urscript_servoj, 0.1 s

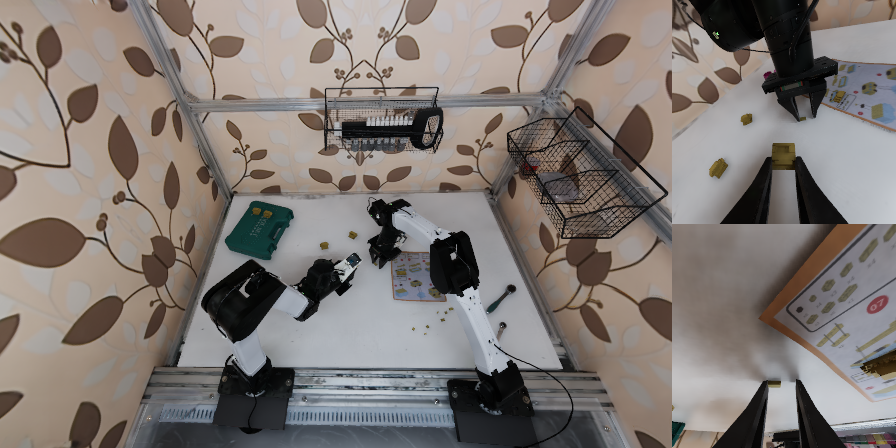R joints 29 147 128 -75 -14 74, 393 -33 16, -19 19 -96, -71 -71 0, 28. L joints -36 99 27 46 0 22, 335 62 81, 73 -54 -42, -68 -66 -32, 24. Camera -135 51 881, 63 7 -78, 7 -100 -4
servoj([0.5101, 2.5664, 2.2304, -1.3091, -0.2476, 1.2951]) # right
rq_move(178) # right
servoj([-0.6324, 1.7343, 0.4714, 0.8054, 0.0024, 0.3819]) # left
rq_move(189) # left

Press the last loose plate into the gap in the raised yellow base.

servoj([0.5087, 2.5708, 2.2383, -1.3301, -0.2434, 1.2967]) # right
rq_move(180) # right
rq_move(255) # left
